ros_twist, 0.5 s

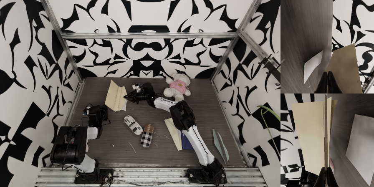R 483 161 94, 10 97 -22, -3 -21 -98, 1. L 401 292 105, 93 -8 -37, 36 -4 93, 0. Camera -123 66 904, 62 -1 -78, 0 -100 1

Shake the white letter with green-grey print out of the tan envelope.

right_twist: {linear: {x: 0.000, y: 0.000, z: 0.000}, angular: {x: 0.01, y: -0.01, z: 0.00}}
right_gripper: {position: 0.000}
left_twist: {linear: {x: 0.000, y: 0.004, z: -0.002}, angular: {x: 0.00, y: 0.00, z: 0.00}}
left_gripper: {position: 0.000}
